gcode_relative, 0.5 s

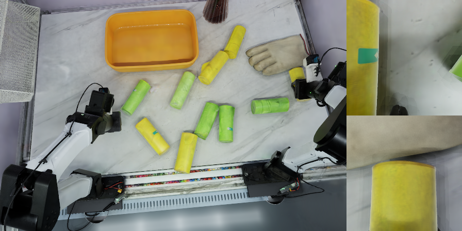R 308 -469 24, 57 1 -82, 3 -100 1, 43. L 230 242 22, 31 -2 -95, -3 -100 1, 0. Camera -45 31 909, 30 -2 -95, -9 -100 -1

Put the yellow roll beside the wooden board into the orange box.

T1 G91 G1 X5.4 Y10.5 Z75.7 A-0.6 B-0.1 C-0.5 S0.0
T2 G91 G1 X-0.3 Y-0.2 Z41.2 A0.0 B0.0 C0.0 S0.0
